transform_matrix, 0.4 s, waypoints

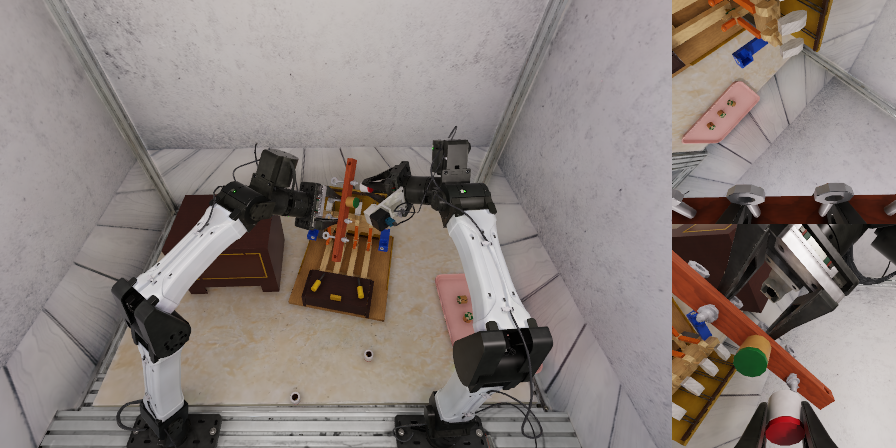R 401 -142 413, 47 81 -34, 15 31 94, 24. L 391 -68 353, 35 -78 -52, 69 -15 71, 48. Camera -129 -73 881, 67 1 -74, 0 -100 -1
right matrix: -0.868 0.148 0.475 0.401 0.497 0.305 0.812 -0.142 -0.025 0.941 -0.338 0.413; gripper: 0.024
left matrix: 0.631 0.691 0.352 0.391 0.605 -0.154 -0.781 -0.068 -0.486 0.706 -0.515 0.353; gripper: 0.048

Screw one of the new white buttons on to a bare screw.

right matrix: -0.868 0.103 0.485 0.404 0.492 0.297 0.818 -0.138 -0.060 0.949 -0.308 0.419; gripper: 0.019
left matrix: 0.630 0.692 0.353 0.391 0.606 -0.154 -0.780 -0.068 -0.486 0.705 -0.516 0.352; gripper: 0.005
